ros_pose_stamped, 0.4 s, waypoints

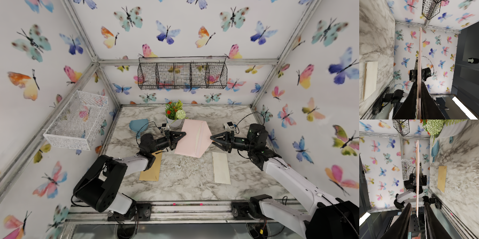R 266 -105 251, 28 95 -15, -5 -14 -99, 24. L 306 40 232, 36 -93 9, 6 12 99, 5. Camera -52 60 796, 63 0 -77, -1 -100 0
right_pose: {position: {x: 0.2662, y: -0.1052, z: 0.2506}, orientation: {x: -0.749, y: 0.109, z: -0.090, w: 0.648}}
right_gripper: {position: 0.0240}
left_pose: {position: {x: 0.3057, y: 0.0398, z: 0.2324}, orientation: {x: 0.655, y: 0.160, z: 0.099, w: 0.732}}
left_gripper: {position: 0.0051}

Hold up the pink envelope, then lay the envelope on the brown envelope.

right_pose: {position: {x: 0.2550, y: -0.1448, z: 0.2654}, orientation: {x: -0.751, y: 0.099, z: -0.082, w: 0.648}}
right_gripper: {position: 0.0251}
left_pose: {position: {x: 0.3057, y: 0.0399, z: 0.2322}, orientation: {x: 0.655, y: 0.160, z: 0.099, w: 0.732}}
left_gripper: {position: 0.0000}
